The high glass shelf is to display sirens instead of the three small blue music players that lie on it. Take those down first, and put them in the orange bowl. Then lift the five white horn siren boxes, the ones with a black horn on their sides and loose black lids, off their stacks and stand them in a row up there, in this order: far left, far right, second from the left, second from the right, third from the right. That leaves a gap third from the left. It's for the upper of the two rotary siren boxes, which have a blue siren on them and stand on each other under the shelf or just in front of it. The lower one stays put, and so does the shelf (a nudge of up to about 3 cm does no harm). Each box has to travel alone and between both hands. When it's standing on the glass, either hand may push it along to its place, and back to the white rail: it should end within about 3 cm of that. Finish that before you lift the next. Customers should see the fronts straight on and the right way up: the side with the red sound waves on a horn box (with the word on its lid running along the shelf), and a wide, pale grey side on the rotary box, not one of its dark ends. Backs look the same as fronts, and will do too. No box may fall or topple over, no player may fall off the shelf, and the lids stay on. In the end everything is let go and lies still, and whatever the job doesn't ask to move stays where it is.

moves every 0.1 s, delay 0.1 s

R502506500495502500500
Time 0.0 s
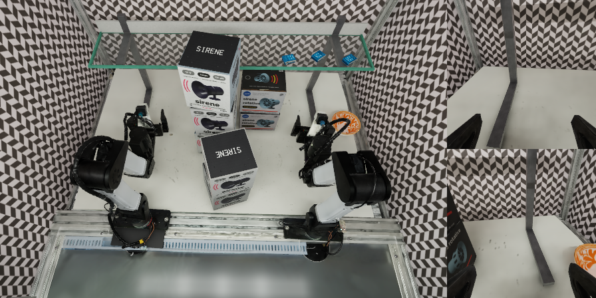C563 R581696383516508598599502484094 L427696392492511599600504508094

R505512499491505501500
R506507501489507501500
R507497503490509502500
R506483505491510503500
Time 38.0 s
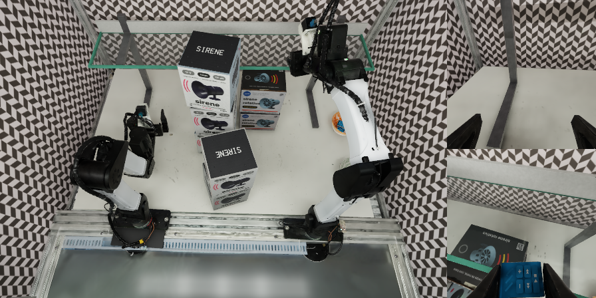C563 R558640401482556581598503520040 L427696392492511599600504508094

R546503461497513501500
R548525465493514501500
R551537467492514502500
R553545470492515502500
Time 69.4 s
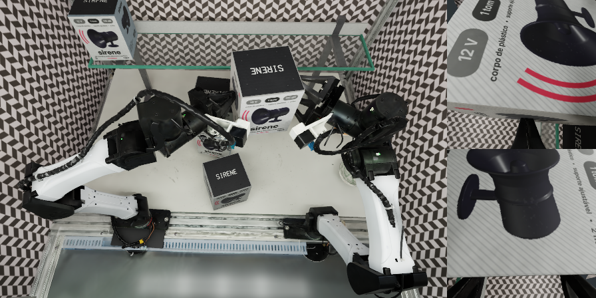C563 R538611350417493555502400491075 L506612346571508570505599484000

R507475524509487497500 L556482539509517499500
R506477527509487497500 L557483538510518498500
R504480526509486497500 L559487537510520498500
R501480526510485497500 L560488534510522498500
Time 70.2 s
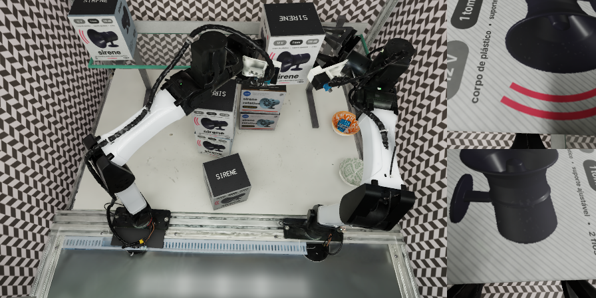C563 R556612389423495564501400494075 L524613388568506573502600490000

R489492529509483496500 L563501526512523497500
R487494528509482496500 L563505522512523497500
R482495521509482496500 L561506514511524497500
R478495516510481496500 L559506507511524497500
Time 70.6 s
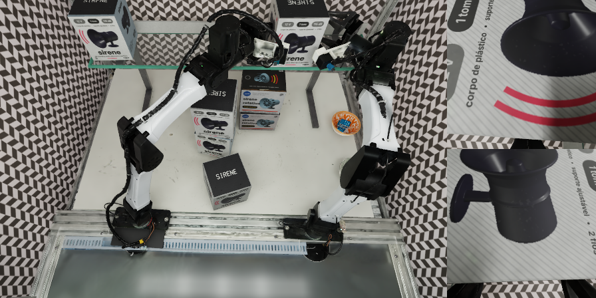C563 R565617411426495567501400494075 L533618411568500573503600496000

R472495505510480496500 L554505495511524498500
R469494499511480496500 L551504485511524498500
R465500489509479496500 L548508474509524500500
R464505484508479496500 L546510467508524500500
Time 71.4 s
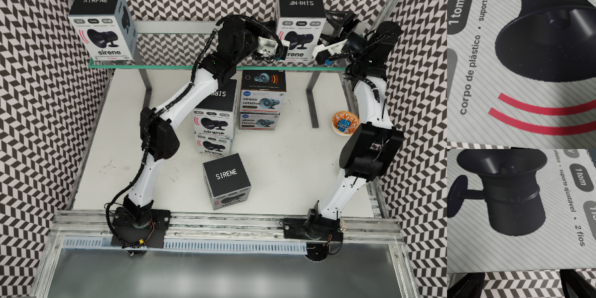C563 R569624421426492566500401488076 L537627424569494572506600502000

R479518491495487500500 L526524475497514507500
R489518496492491501500 L517518484496510507500
R499513499492494502500 L506507489498507506500
R508509501493496502500 L496496494499505505500
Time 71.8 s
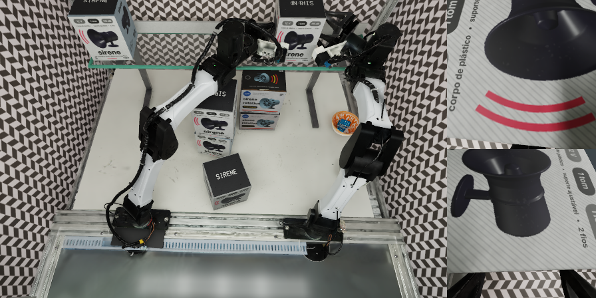C563 R569625421426491566499401486076 L537629424570495572505600502000

R510508497493496502500 L494496489499505505500
R512507495494497502500 L492494485499504504500
R509507496494498502500 L493491484501504503500
R507507498495498501500 L494486486502503502500
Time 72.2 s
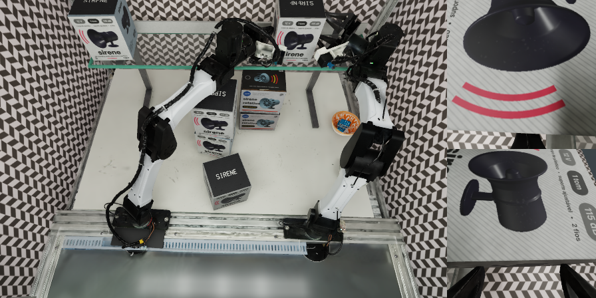C563 R570625419424492564500401488076 L536633422571501570501600498000

R505507499495499501500 L495482489503502501500
R504506499496499501500 L495483491503502501500
R504505499496499501500 L496483491503502501500
R504505499497499501500 L496483491504502501500
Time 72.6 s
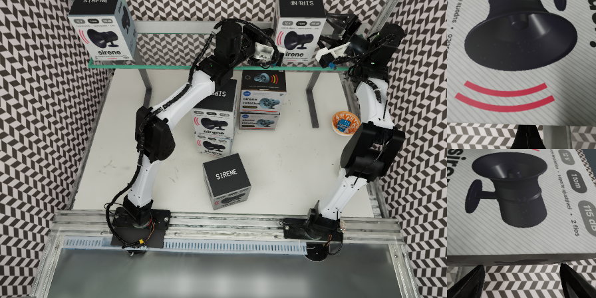C563 R571626419423493564500401490076 L536633422572501569501600497000

R504504500497499501500 L495482492504501500500
R502504500 L496485494503501500500
R501503501 L498492497
R500502501
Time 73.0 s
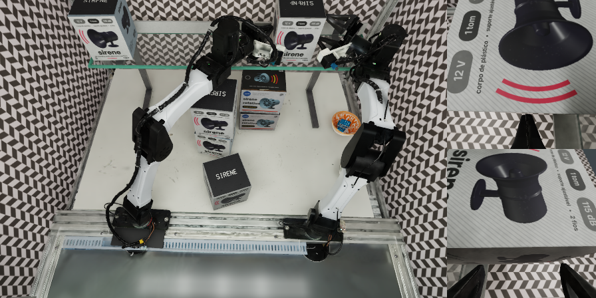C563 R571626418423494563501400491076 L535627419573498568501600501000

R500502501 L501505502
R500502501 L501503502
R501501501 L501502502
R500501501 L501502502
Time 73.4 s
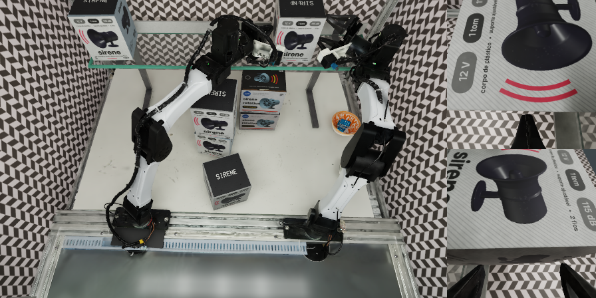C563 R571626418423494563501400492076 L535627419573499568500600501000

L501502502
L501503502
L501504502
R501501501 L501504502
R501501501 L502504502
L502504502
L501503502
L501504502
L501504502
L501504502
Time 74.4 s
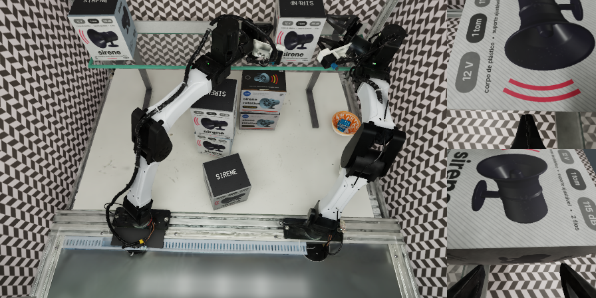C563 R572627419423494563501400492076 L535627419573499568501600501000

L501504502
L501503501
L501502501
hold
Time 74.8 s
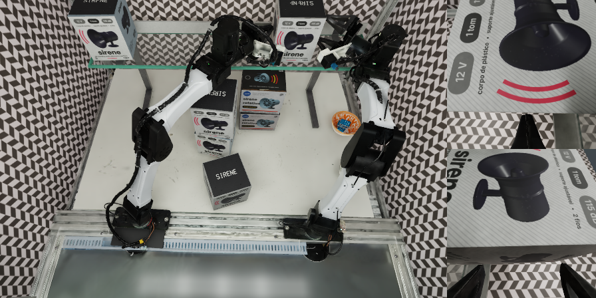C563 R572627419423494563501400493076 L535628419573499568500600501000

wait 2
R504498496496505504500 L497499497
R509497492493509507500 L494498495499501500500
R514495479489515512500 L486499490
R516485464488519514500 L478498485497502501500
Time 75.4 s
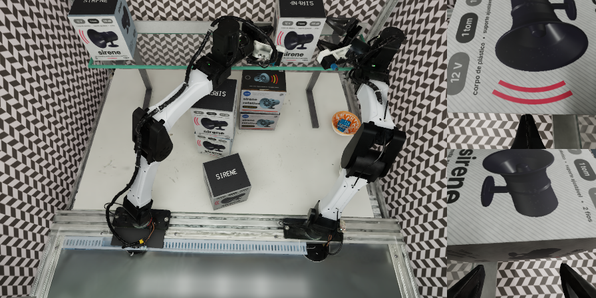C563 R574631418427496568507400501076 L535631419574501568499600499000

R512476456489522516460 L470490479
R508472456491524517460 L464476476500501498500
R501481466490525519460 L463471473501502497500
R497491476488526521463 L466472472501502497500
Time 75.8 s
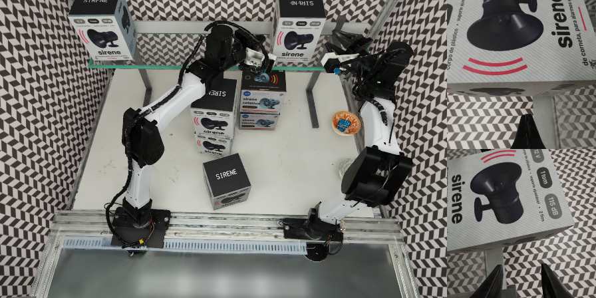C563 R577624404444493582522403507028 L527634416574507567496600494000

R485498484488525524472 L467480472500503498500
R476500486488525525494 L467487473499502499500
R470499488490524525500 L466490474498502500500
R470496489492524525500 L466490474
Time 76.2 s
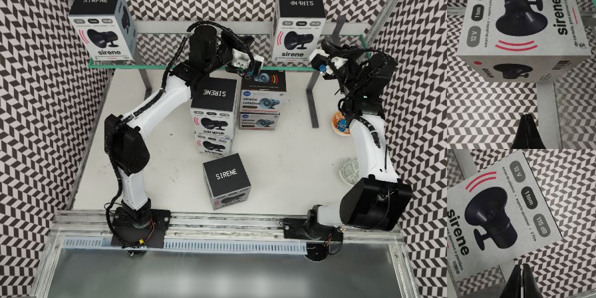C563 R565623400461493592544411512000 L518632410574508566495600493000

R472498492492525525500 L467490473498502499500
R473500494492526525500 L468493472498503500500
R473502495492526526500 L469495472497503500500
R473500495494526527500 L469498471497503500500
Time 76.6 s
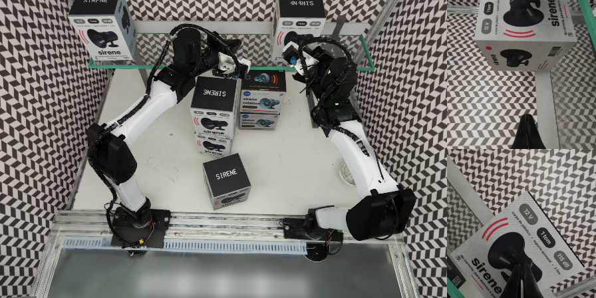C563 R548624398477495597565424511000 L508630405575508566496600492000

R470499499494526528500 L468501470496503500500
R466499501495526528500 L467502469496503500500
R467499504496525528500 L467502469496502500500
R470501506497524527500 L468503469496502500500
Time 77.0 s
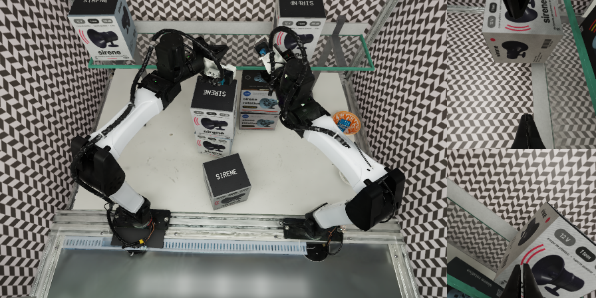C563 R530627399495500600582442504000 L498631399575510565495599490000

R482502511498523526500 L471505471496502500500
R489503514499521524500 L473506472496502500500
R500504521500520523500 L476509474496502501500
R505506526500518523500 L477510474496503501500
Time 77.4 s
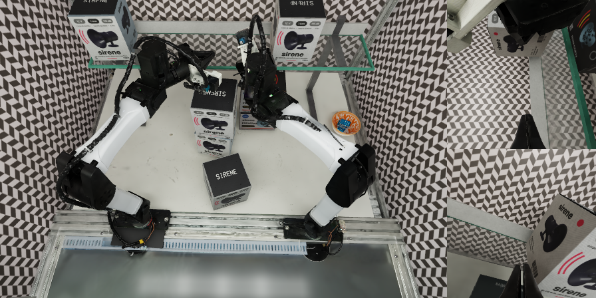C563 R522630406514504599591461489000 L489632394575511565495599489000

R513509535501517522500 L477511474496502501500
R518511541501517521500 L476512474497502501500
R524510541502515517500 L480511475497502500500
R522508536502512515500 L483510477497502500500
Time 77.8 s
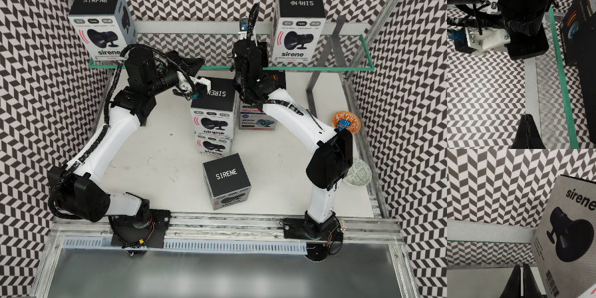C563 R525635420529508595594480473000 L481634389575512565496599487000

R520503522503507510500 L487510478498503501500
R520497513503505508500 L488511478497503501500
R532494505503503505500 L485514476497503501500
R543492502503503503500 L481517474498502501500
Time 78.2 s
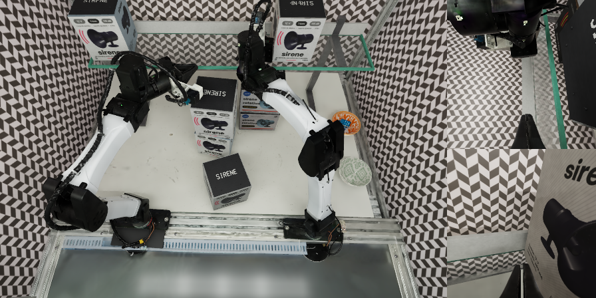C563 R533638427536510593593487465000 L477636385575512564496599486000

R551492499 L479521473
R553484495504500502500 L480522473
R556475493506499502500 L484524476
R557476493506499501500 L486525478500502501500
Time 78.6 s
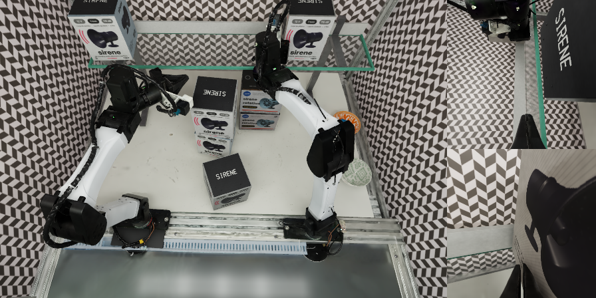C563 R549642428537513592592486465000 L470643380575514565496599483000

R555477493506499501500 L490527482
R552478493506498501500 L493528485501501501500
R551479493505498500500 L497530489501501502500
R551479493505498500500 L499531492
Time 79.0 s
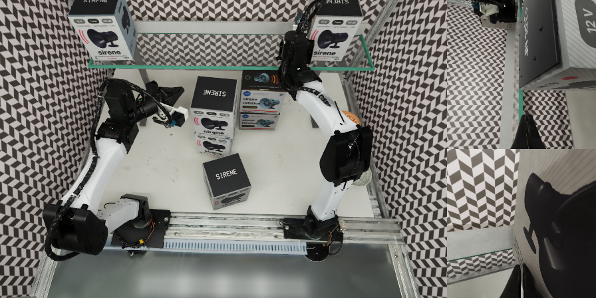C563 R567642428538514592592487464000 L467653377574516565495598481000

R548479492505499499500 L500531495500501502500
R545480492505499499500 L501530497500500502500
R531480492506498499500 L502526498500500502500
R520480493506497499500 L502525499499500502500
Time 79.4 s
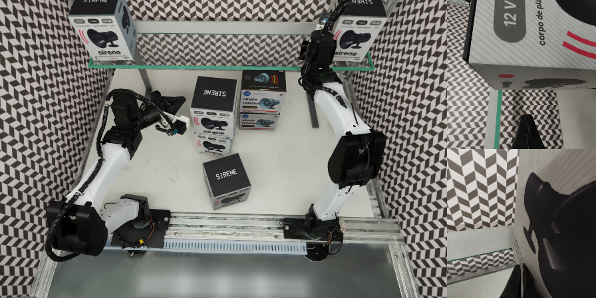C563 R583642428539514591592488463000 L467662376574518564494598479000

R508480493506497499500 L501517499
R502479493506497499500 L501510497
R501479492506498499500 L501505496
R501479491506499499500 L501506495
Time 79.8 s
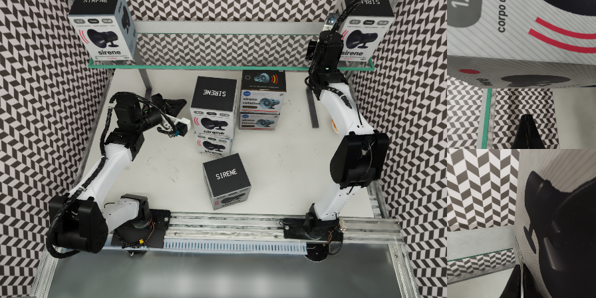C563 R585642428537514592593488465000 L467665377574519565494597478000

R502479491506500499500 L501507495
R502479491505500498500 L501507495
R501480492505500499500 L501505495
R501485495504500499500 L500501496
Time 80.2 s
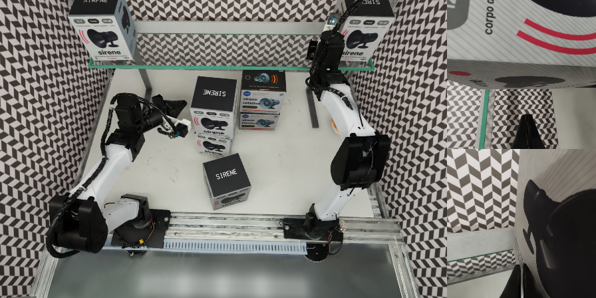C563 R585638427536512593593489465000 L467667377574520565493597478000

R501493498 L500499497
L500500498
R501505501
R501505501 L500503499
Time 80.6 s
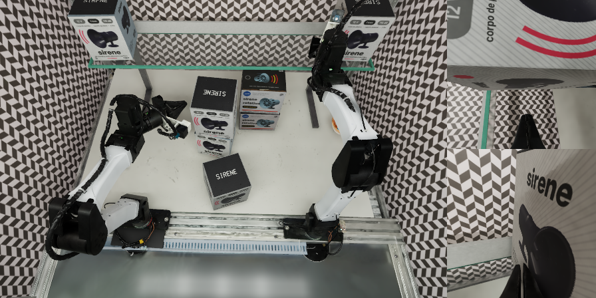C563 R585635426536508593593489465000 L467666376574519565493598479000

R501505501
R501504501
R500504501
R500504501
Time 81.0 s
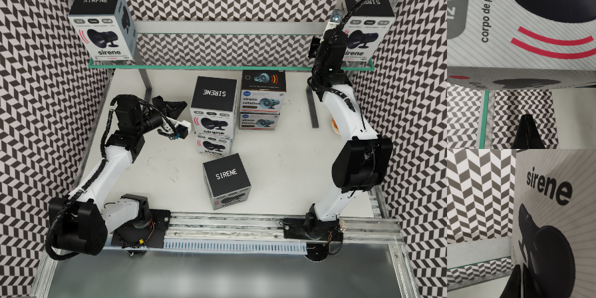C563 R585635426536508593593489465000 L467667376574520565493597478000

R500504501
R500504501
R500504501
R500504501
R500504501
R500504501
R500504501
R500504501
R500503501
R494500495500499497500
R489496490501498495500
R479487480503494489500
R471467470508490484500
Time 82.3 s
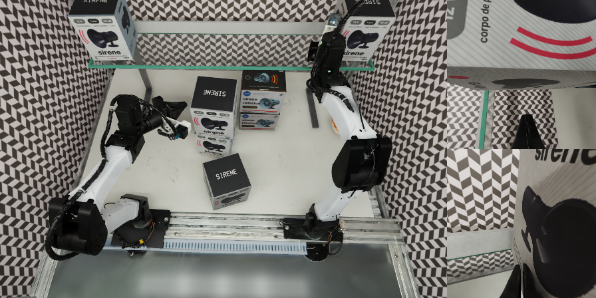C563 R585642425536513592593483467000 L467667376574520565493597478000

R459451459514484479500
R451451454516480474500
R448461452517477471500 L501499500
R445470453517476469500
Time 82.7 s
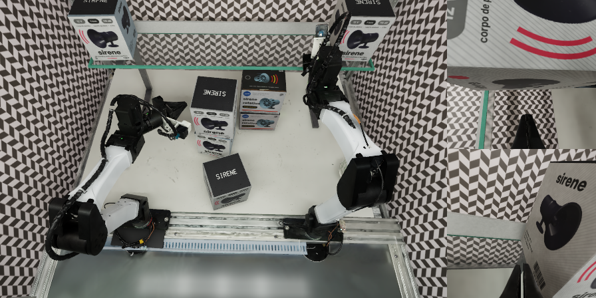C563 R573636412523501597591464479000 L467667376574520565493597478000

R444478454517476468540
R443482454518476467540
R444487454520476467540 L502499500
R444491454521476468537
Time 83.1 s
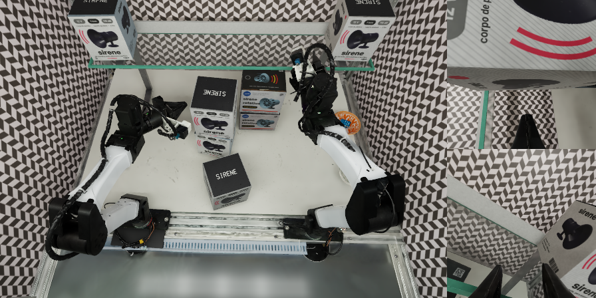C563 R558640399499492600578437496046 L467667376574520564493597478000

R445496455521476468530
R445498456521476468513
R446501457522476468500 L501499501
R446505457522477469500
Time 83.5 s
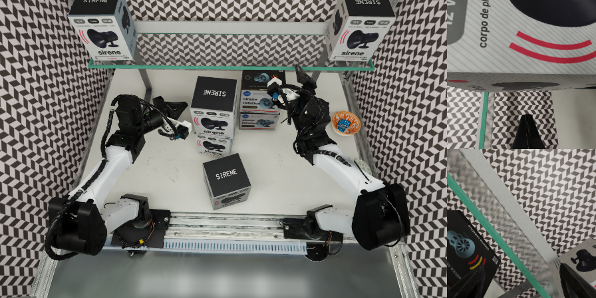C563 R543648388473487595554416504075 L467667376574520565492597478000

R446510458522477470500
R446512459521477471500
R450511464520479473500
R452513468519480475500 L501499500
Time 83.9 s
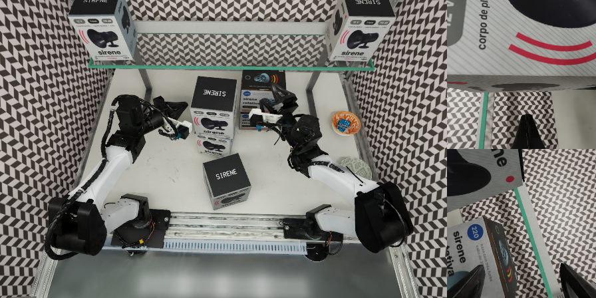C563 R528658378449489585525403502075 L468667376574520565492597478000

R457514475516483479500
R461515480513485482500
R469508484511487488500 L501499500
R474503487509489492500
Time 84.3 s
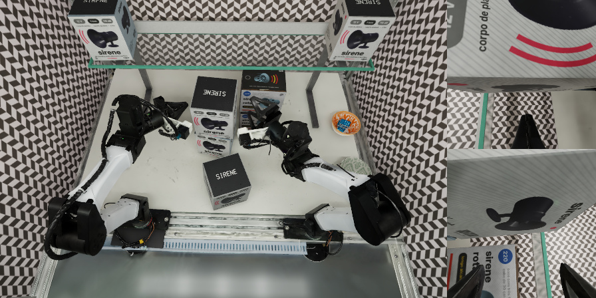C563 R518665374437494577506400497075 L468667376574520565493597478000

R482496489507492496500
R487492491506494499500
R491489492505495501500
R493489493505496501500
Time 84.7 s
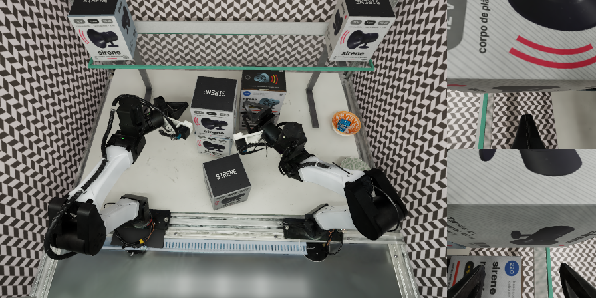C563 R515668373433496574499400494075 L468667376574520565493597478000

R493489493505496502500
R493489493504496502500
R494491494503496502500
R496493496502498501500
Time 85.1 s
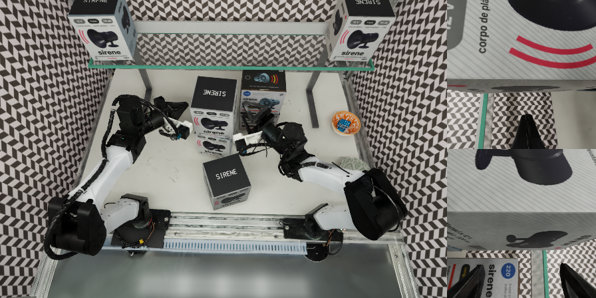C563 R513666371431494572500400492075 L468667376574520565493597478000

R498495498
R499496499
R500496500
R501497501
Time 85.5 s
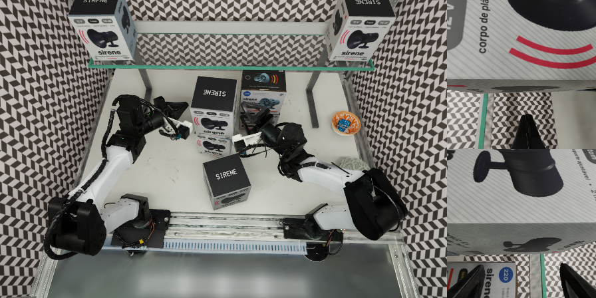C563 R513666371430493571500400491075 L468667376574520565493597478000

R501497501
R501497501
R501497501
R501497501
R501497501
R500498500
R500498501
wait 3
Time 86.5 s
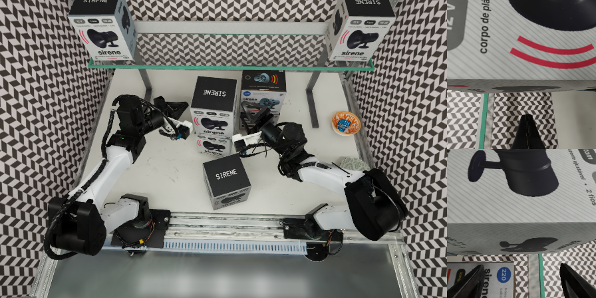C563 R512665371430493571501400490075 L468667376574520565493597478000

hold
hold
R494501501 L506500501
R488500502 L511499501500499500500
R486501503 L513499501
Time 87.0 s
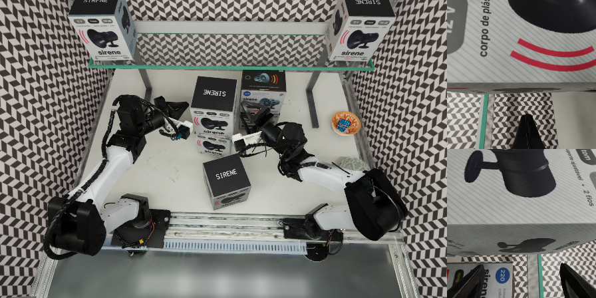C563 R511663370430491571501401489075 L470666375574520564492597479000

R487506504 L511500502
R488510504498501499500 L509500502499499499500
R488510502498500499500 L510500500499501499500
R484508497499496499500 L514499495499505499500
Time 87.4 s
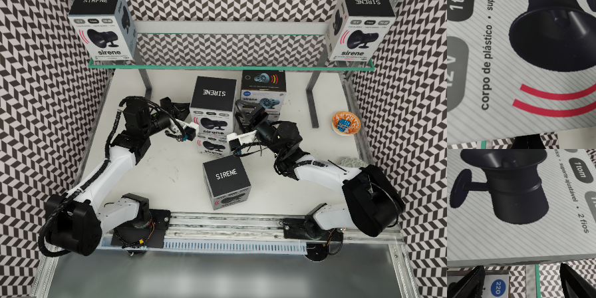C563 R508664371430492571501401490075 L473666374574520564493597479000

R479507490499491499500 L520498489500510498500
R474506485499487499500 L524496484500514497500
R469507480498484498500 L529495478500518497500
R470497479499484499500 L528487478500518497500
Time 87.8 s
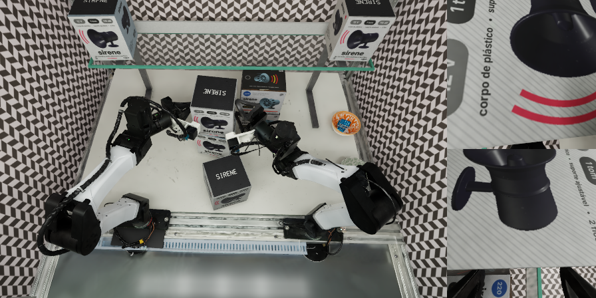C563 R507664372431492572500401489075 L474666375574519565493598479000

R471487479499485499500 L527477477501518497500
R471478478498485499500 L526467475501518496500
R471469475498485499500 L525457472502519495500
R466458471498483499500 L521444467503518495500
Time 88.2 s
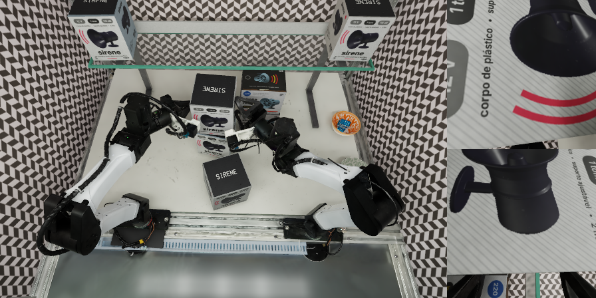C563 R507660373432495573499400491075 L474662375573521565493597477000

R462451468498482499500 L516436463504518494500
R457441469499481500500 L511426462505518494500
R454437469499480499500 L509423464506518494500
R453439475499480499500 L509427470505518495500
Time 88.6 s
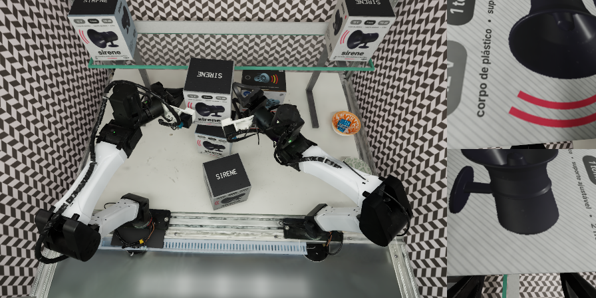C563 R503639371431492571501401490075 L469640374570514570497599483000

R453444479499480499500 L510433473504519496500
R453458487498481498500 L512448482502519497500
R453470493498481498500 L513462490499518498500
R452483499497481497500 L514475499497518499500
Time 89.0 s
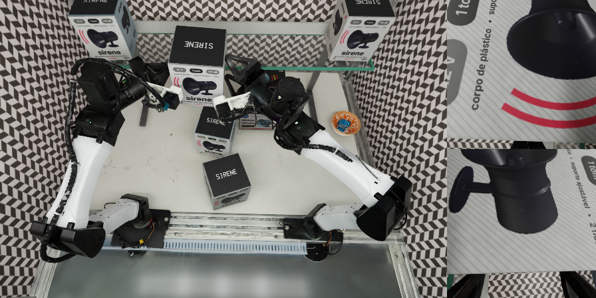C563 R498616373429488569504401486075 L464617374569505572500600493000

R452488502498480497500 L515480503497518500500
R450494510498480498500 L516485512498518500500
R448498515499479498500 L517489518499519500500
R445506525499479498500 L517496529499518500500
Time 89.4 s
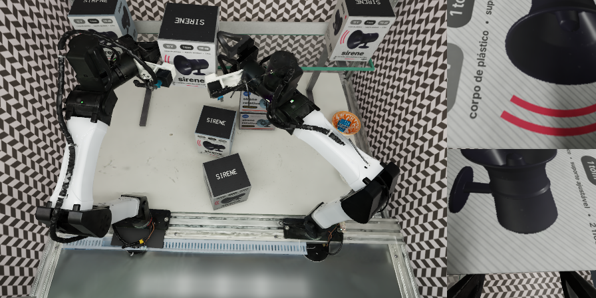C563 R493609384429489570503401487075 L459610385565506576500600492000

R442511531499478499500 L518500537499518500500
R441516532499478499500 L520505539499518501500
R441518529500477500500 L523506539500519501500
R443517519501477500500 L528505530502520501500
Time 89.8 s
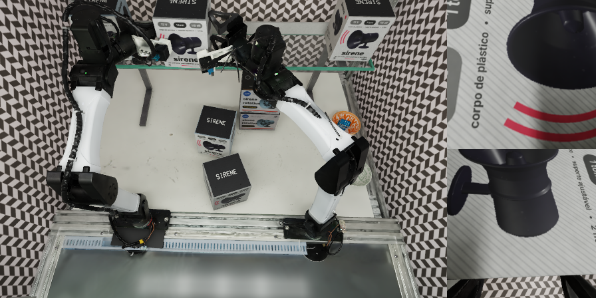C563 R487612406430491571501401488075 L454614406560511579500599486000

R445515511502476501500 L532504524503520500500
R448512498503476502500 L536504512505520501500
R449510489505475503500 L539503506505520501500
R451515478504475502500 L541506496505520501500
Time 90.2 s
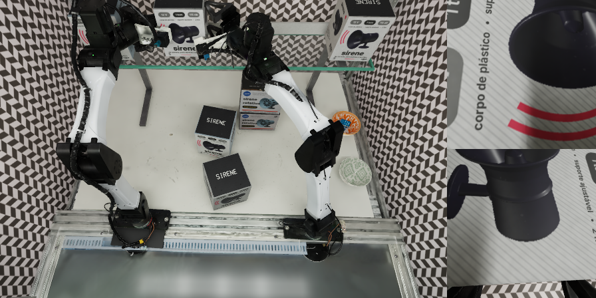C563 R485617420430491571501401488075 L452619419559514580500599483000

R451518471504475502500 L541508491505520501500
R452522466503476501500 L541512487504519501500
R452528465501476501500 L540517485502519501500
R455533468498478499500 L536522487499516500500
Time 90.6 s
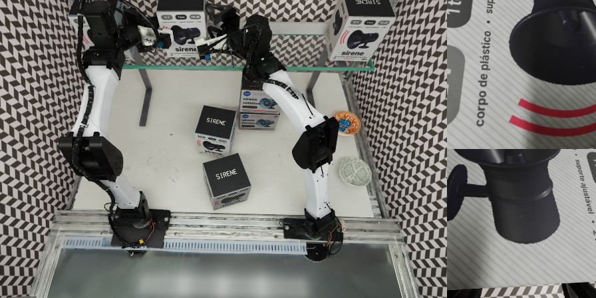C563 R485624423429492570501401489075 L451625422558516580499598481000

R458533471497480498500 L532521488498515500500
R469524478496485499500 L523514490498511501500
R479521485495488498500 L513515494496507501500
R490513491495491499500 L503510496496504501500
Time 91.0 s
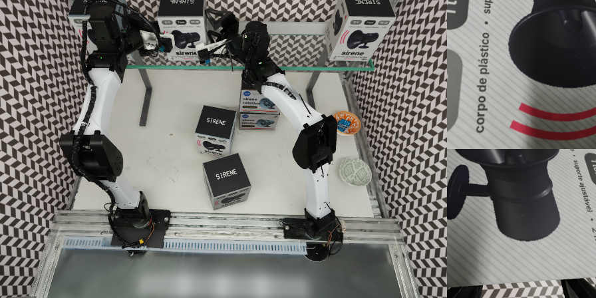C563 R485625424429490569501401486075 L451627423558516580499598482000

R500505496496494500500 L494506499497502502500
R502505491496494500500 L491504495497502502500
R504505488495496500500 L490502491
R504505489496497500500 L493504492
